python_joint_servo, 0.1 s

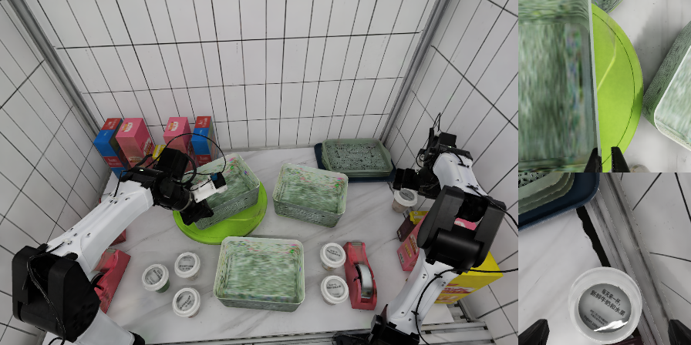R joints -29 115 98 -52 -2 -5, 408 -525 108, 30 -13 -94, -40 -92 0, 92. L joints -20 94 81 -55 21 41, 333 119 169, 19 -46 -87, -91 -41 2, 9. Camera -94 -15 818, 66 -2 -75, -6 -100 -2
right.servo_j([-0.512, 2.010, 1.702, -0.913, -0.032, -0.093])
right.gripper.move(0.092)
left.servo_j([-0.350, 1.641, 1.411, -0.964, 0.370, 0.723])
left.gripper.move(0.009)

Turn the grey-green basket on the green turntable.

right.servo_j([-0.502, 2.050, 1.637, -0.820, -0.027, -0.082])
left.servo_j([-0.443, 1.612, 1.372, -0.865, 0.216, 0.400])
left.gripper.move(0.008)
